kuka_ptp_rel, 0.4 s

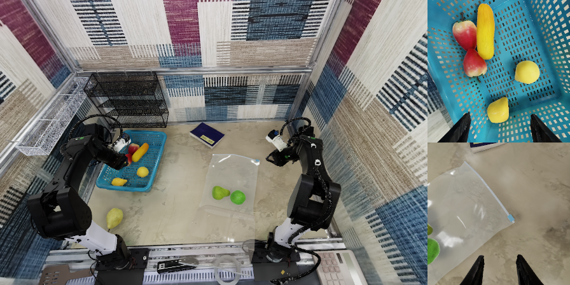R joints -21 94 76 -55 -35 -51, 363 -345 156, 42 44 -79, 60 -79 -13, 36. L joints 11 94 83 -59 6 42, 373 356 165, 34 -4 -94, -50 -85 -14, 66. Camera -110 -75 883, 62 -1 -79, -4 -100 -2

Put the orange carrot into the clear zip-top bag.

R: GRIP(36.1)
L: PTP_REL {A1 -1.97, A2 9.80, A3 10.43, A4 -0.55, A5 -0.61, A6 -1.18}
L: GRIP(60.8)
